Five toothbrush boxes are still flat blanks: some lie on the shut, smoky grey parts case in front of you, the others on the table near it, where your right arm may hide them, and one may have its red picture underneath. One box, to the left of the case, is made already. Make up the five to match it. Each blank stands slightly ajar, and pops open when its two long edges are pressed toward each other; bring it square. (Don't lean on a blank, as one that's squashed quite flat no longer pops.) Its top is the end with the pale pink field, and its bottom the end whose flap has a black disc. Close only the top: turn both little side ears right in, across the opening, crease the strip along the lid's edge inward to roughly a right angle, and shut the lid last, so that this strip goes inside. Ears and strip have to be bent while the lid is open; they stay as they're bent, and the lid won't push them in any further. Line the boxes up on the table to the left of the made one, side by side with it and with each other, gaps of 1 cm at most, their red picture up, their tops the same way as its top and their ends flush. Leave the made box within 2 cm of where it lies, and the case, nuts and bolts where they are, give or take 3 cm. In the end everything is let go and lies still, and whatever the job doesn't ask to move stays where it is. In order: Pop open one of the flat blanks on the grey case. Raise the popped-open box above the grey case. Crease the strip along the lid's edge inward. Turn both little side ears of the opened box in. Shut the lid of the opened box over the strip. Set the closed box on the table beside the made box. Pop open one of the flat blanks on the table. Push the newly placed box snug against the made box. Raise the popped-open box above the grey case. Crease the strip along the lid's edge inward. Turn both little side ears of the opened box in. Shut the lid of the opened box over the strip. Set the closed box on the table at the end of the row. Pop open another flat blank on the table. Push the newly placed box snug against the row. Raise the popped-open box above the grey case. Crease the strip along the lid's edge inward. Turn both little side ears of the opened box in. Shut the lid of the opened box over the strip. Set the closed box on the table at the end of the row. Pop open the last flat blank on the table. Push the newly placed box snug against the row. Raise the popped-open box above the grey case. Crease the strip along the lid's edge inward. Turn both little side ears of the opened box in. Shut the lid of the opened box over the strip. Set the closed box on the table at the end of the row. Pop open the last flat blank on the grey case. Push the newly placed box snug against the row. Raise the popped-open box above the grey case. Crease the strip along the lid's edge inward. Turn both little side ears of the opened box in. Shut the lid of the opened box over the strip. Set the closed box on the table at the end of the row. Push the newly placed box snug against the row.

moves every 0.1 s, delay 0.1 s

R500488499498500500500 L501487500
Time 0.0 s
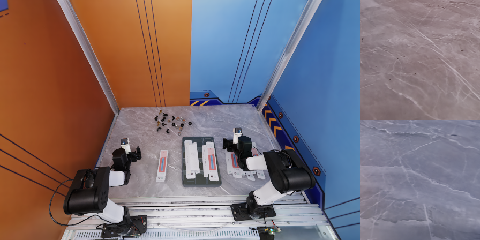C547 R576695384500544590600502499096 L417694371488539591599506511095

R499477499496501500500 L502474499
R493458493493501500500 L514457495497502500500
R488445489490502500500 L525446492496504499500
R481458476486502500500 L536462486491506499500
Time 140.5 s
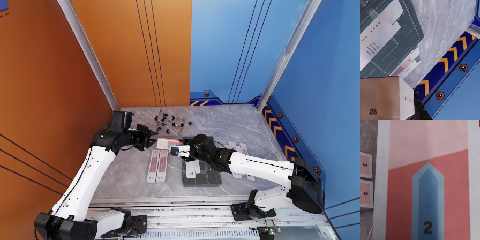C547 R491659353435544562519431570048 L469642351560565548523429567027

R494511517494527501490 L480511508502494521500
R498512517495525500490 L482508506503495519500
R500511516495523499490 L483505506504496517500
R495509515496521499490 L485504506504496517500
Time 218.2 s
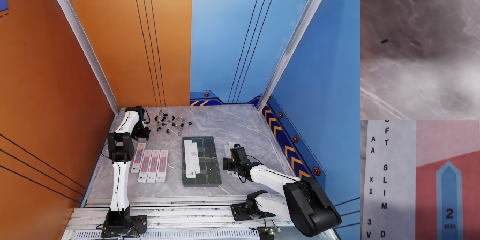C547 R573711351507583555599501487094 L430707392500600494600499496065

R500503499 L500502498
R500503498 L500502498
R500503498 L500501498
R501503497
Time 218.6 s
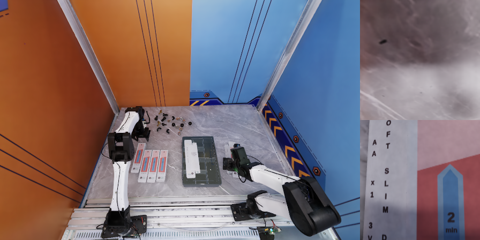C547 R573711351506583556599501487094 L430708392500600493600499496065

R501503497
R501503497
R501502497
R501502497
R501502497
R501502497
R501502497
R501502497
R501502497
R501502497
R500501496499500499460 L500499501500500500461
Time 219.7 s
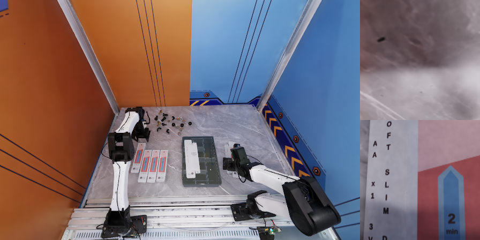C547 R573711351506582556599501487094 L430708391500600492600499496065

R500499496499500499460 L500499501500500500461
R500497493499500499472 L500499501500500500477
R501496489499500499479
R502496488498500499481 L500499497
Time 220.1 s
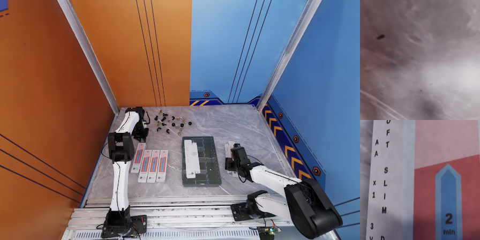C547 R572709351505581558599502489061 L430708391500600492600499496027

R504498487496501499500 L500498492
R502494495 L500498485
R501494500 L500490484503501500500
R499493506503502501500 L500488487
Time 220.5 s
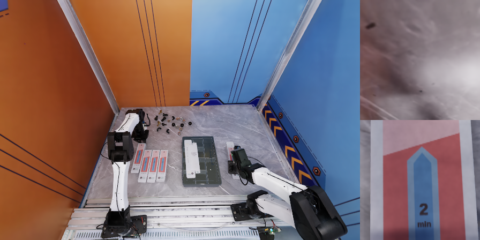C547 R573710346507585553599499489050 L430711387500599489600499496027

R498494508504502501500 L501486493505501499500
R498495510504502501500 L501487494506501500500
R499495511504502502500 L501487491505501500500
R499495511504502502500 L501488494504501500500
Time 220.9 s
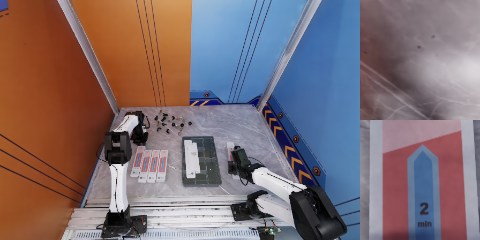C547 R573711346507585552599498489049 L430710383500599489600499496027

R498495512505502502500 L500489496504501500500
R498497511504501502500 L500490496503501500500
R499498511504501502500 L500489493503501500500
R499498510504501502500 L500490491
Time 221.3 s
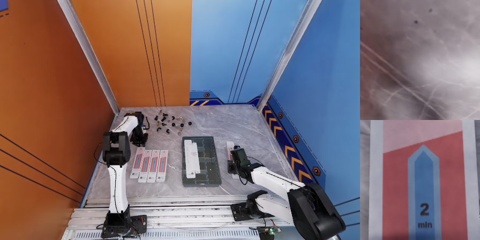C547 R573711347507585553599499489049 L430710381500600490600499496027

R499498507503501501500 L500490490
R498498505 L500490492
R499499503 L500491496
R499499503 L500492498
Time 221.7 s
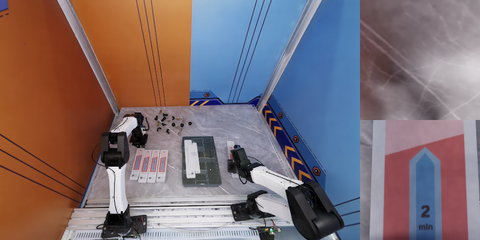C547 R573711348507584554599499488049 L430709379500600491600499496027

R500499503 L500492498
R500499503 L500491498
R500499503 L500492498
R500499503 L500492499
R500499502 L500493500
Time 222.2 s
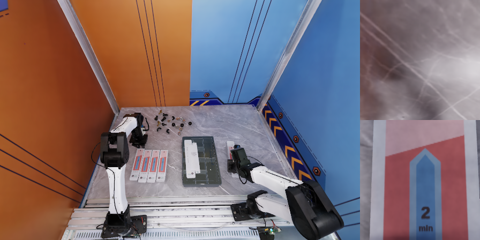C547 R573711349507584554599500488049 L430709378500600491600499496027

R500499502 L500494501
R500499502 L500497501
R500499502
R500499502
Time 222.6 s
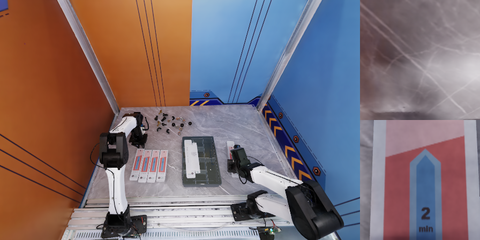C547 R573711349507584554599500488049 L430707378500600492600499496027

R499499502
R499499502 L500500498
R500499502 L500499495
R501499502 L500498495
R500499502 L500498497
R500499502
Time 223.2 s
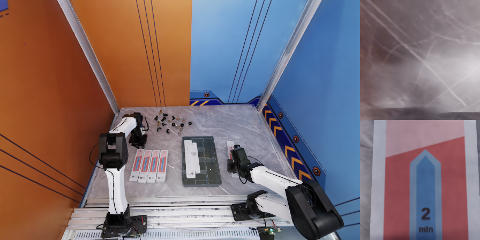C547 R573711349507584554599500488049 L430707377500600492600499495027

R500499502
R500499502
R500499502
R500499502
R500499502
R500499502
R500499502501501501486 L500497505
R500499502501501501486 L500495509
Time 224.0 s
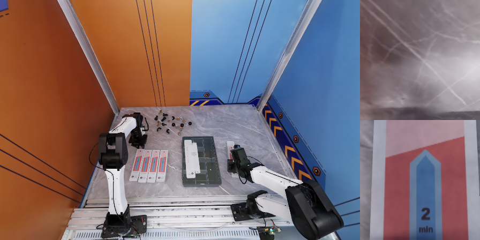C547 R573711349507584554599500488048 L430707376500600492600499495027

R500499502501500500488 L500489513
R500499502501500500488 L500486515
R500489502502500500488 L500482508
R500480501502499500490 L500480500494500500500
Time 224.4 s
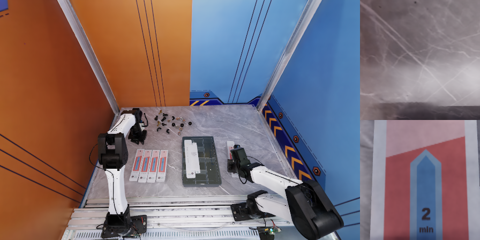C547 R573711349507584554599500488048 L430699382500600498600499495027

R499465502503498500490 L501477493493500499500
R498450506505497500490 L501474490493500499500
R495438513508495500490 L504473485495501498500
R494434514509494500490 L507472482497502496500
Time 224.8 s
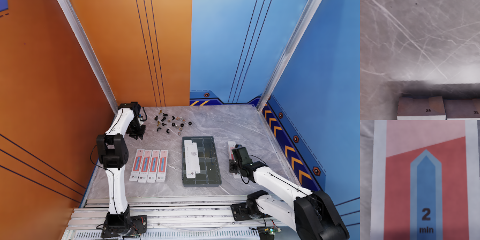C547 R574704346507585552599498489048 L430689383501600498600499495027

R490437511510490499490 L512469477501504493500
R486439509512487497490 L517460475506505490500
R481444509515482496490 L521460473510506488500
R476448511518479496490 L523465476512506487500
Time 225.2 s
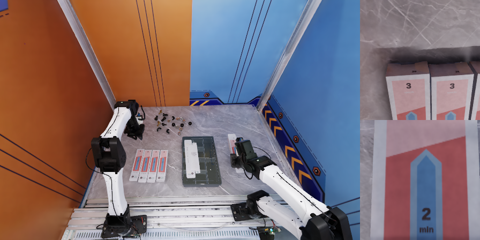C547 R572690348505582557600496498048 L433679375506600499599493492027

R475453514520479495490 L524472480512507487500
R473454516522478495490 L525475485513507487500
R471453518524478496490 L525475487514507486500
R471450520526478497490 L525474486514507486500
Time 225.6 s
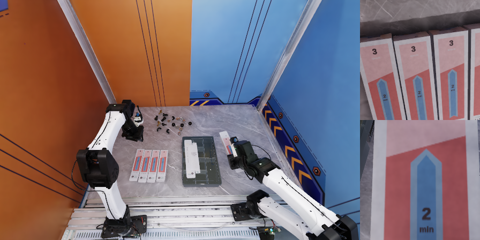C547 R565684347496577563597489520048 L439669365518598509597483485027

R470450521527478498490 L525472486515507486500
R469451520527477498490 L526471486515507486500
R468452518527476498490 L526472486514507485500
R467452516526476499490 L526471486514507485500
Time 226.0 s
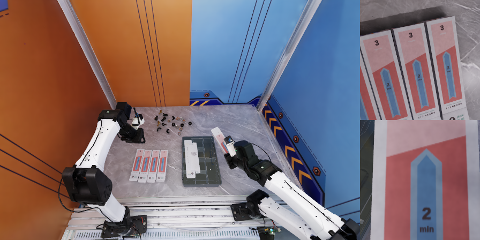C547 R559677350486568572590478537048 L446660357531593520594474477027

R465451515526475499490 L526471486514507485500
R464450514526475500490 L526471486514508486500
R463450513526474500490 L526470486514508486500
R463449512526474500490 L526470486514508485500
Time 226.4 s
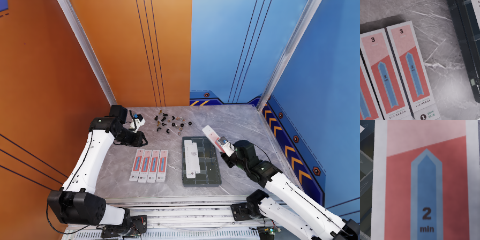C547 R552671352473559576578467553048 L452651349544585530588466467027

R463449511527474500490 L526470485514507485500
R463447510527474500490 L526469485514507485500
R463446509527473500490 L527467486514507485500
R464444509527473501490 L526466487514507485500
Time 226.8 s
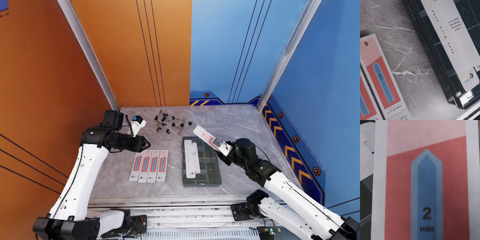C547 R544667353459552575562456565048 L459643341556575537581461456027

R464440508528473501490 L526467487514507484500
R464435509529473502490 L526467486513506484500
R464429508531473503490 L526466486513506484500
R464430508531473503490 L526463486514506484500
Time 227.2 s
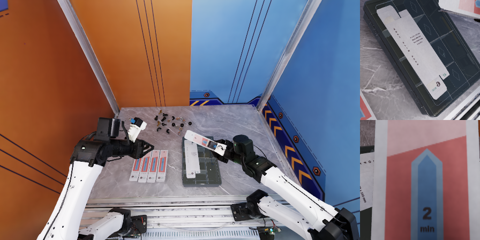C547 R535664354444548568541446573048 L466634333567562541573458446027

R465433506530473503490 L525463488514506484500
R467435505529474503490 L525464489513506485500
R475441503526480504490 L519472497510504488500
R478443502525482504490 L522478503508503490500
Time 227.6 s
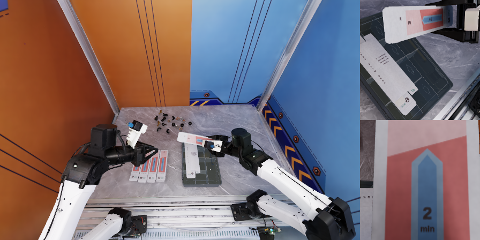C547 R527657356430541559522435572048 L472626325577547543563456436027

R480446502523483504490 L523483508507502491500
R480447503522484504490 L525485509507502492500
R483449503521486505490 L519484512508499493500
R485452501519488505490 L515485515507497494500
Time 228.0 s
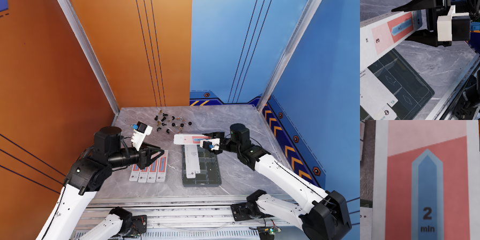C547 R522653357423538552511428569048 L479624323582541540556455431027

R488454502518490506490 L512487517506497495500
R489455502517491506490 L511490518505497496500
R490457502516492506490 L511493518504497497500
R490457502516492506490 L512495517504498498500
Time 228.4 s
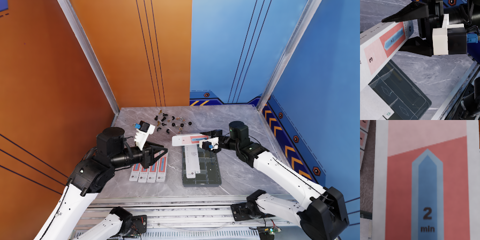C547 R520651357420536547505425566048 L482622324583537542555455430027

R491457503516493506490 L512495517503498498500
R492459502515494506490 L509494516503498497500
R494460502514495506490 L507493515503498497500
R495461502513496507490 L505493513503498497500
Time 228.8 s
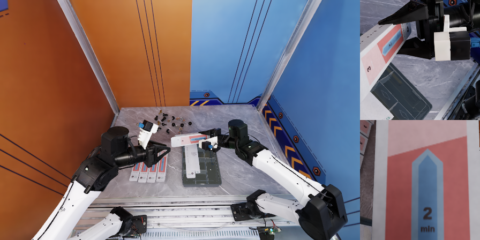C547 R518650357418536545501423564048 L484623325583537542556456430027

R495462503512497507490 L505493512503498498500
R496463503512497507490 L505494511503498498500
R496463503512498507490 L505494511503499498500
R496466502511498506490 L504494510503499498500
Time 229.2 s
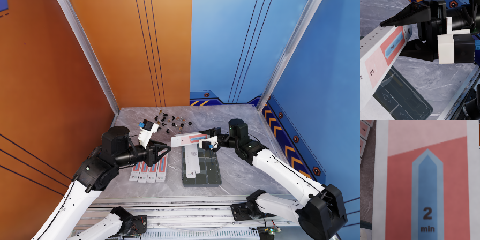C547 R518647357417533544501421562048 L485623326583536543556456430027

R497475501508499504490 L502495506
R499485500505499503490 L501496503
R500493499503500502490 L500498501
R501498499
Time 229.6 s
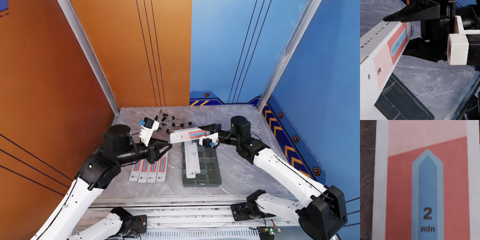C547 R517640358415526546504417555048 L486621328583534544556457429027

hold
R501504500
R501506500
R501506500
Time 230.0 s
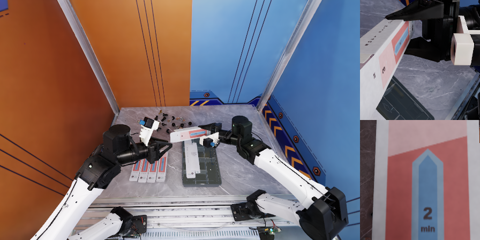C547 R517638357414524546505415553048 L486621328583534544555457429027

R501506500
R501506500
R501506500
R500505500
R500504500
R500502501
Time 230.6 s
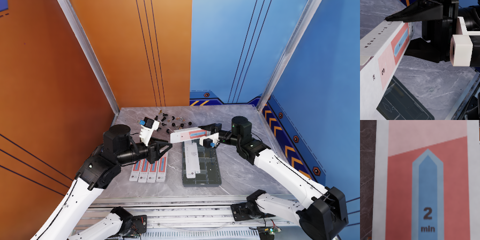C547 R517639357415525546505416554048 L486621328583534544555457429027

R501502501
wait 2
L494506508500502498520
L489512517500504496520
L485515524501507493512
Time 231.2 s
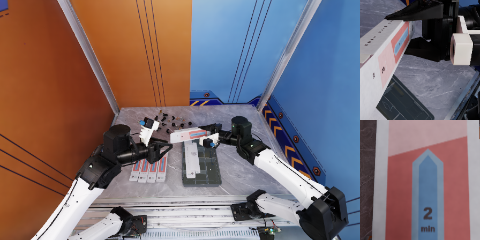C547 R517640357415525546505416554048 L485623330583534544556456430040

L489511522503510492500
L498503513505512492500
L505498508506512493500
L509496507507511493500
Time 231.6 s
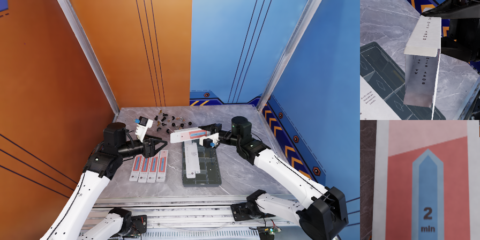C547 R517640357415525546505416555048 L480630337585531542552450431046

L507496507506508495500
L509497506505506496500
L511494504504504497500
L512494502504503498500
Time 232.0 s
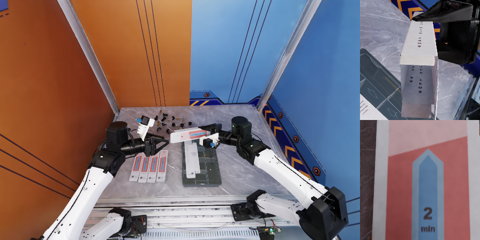C547 R517640357415525546505416555048 L481630339589526538546450427046

L510496502502502498500
L509498503
L509499505
L511500505
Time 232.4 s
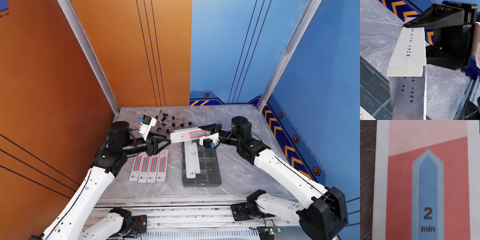C547 R517640357415525546505416555048 L484629339590524536544451425046

L511500505
L507500505
L504499505
L502499504
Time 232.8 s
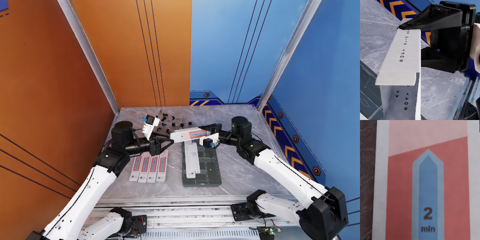C547 R517640357415525546505416555048 L487629339590524536544451425046

L502500503
L502500503
L502499503
L502499502
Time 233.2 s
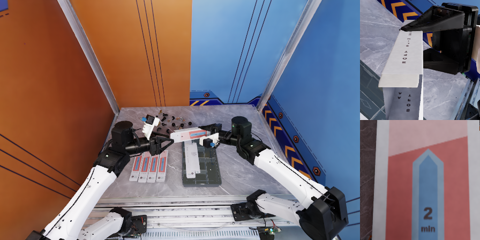C547 R517640357415525546505416555048 L487630340590524537544451425046

L502499501
hold
hold
hold
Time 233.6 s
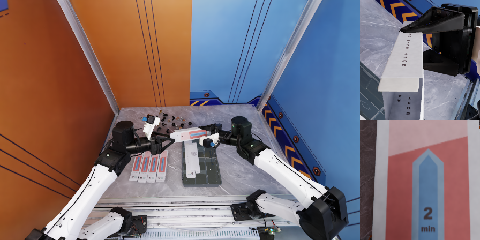C547 R517640357415525546505416555048 L487630340590524536544451425046

hold
hold
L500500500500500500460
L500500500500500500460
L500500500500500500473
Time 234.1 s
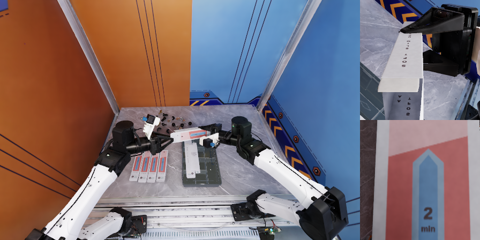C547 R517640357415525546505416555048 L487629340590524537544451425016

hold
hold
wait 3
R496502503500495502490 L502499498500505498500
R493503506500491505490 L505497496500510495500
